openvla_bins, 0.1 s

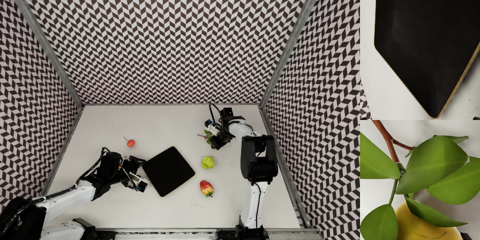R 194 125 1005, -17 47 87, 76 -50 41, 54. L -180 225 875, 57 0 82, -35 91 24, 80. Camera 886, 0 -64 -77

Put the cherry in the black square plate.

124 122 119 128 128 128 37 124 123 131 119 121 123 225
